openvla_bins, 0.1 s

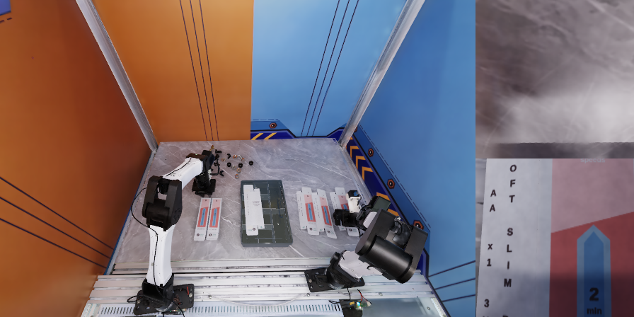R 485 258 876, 7 14 99, 100 4 -7, 94. L -150 178 943, 3 69 73, 100 1 -5, 27. Camera 847, -3 -67 -74

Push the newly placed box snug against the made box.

128 128 128 128 128 128 251 128 128 128 128 128 128 70
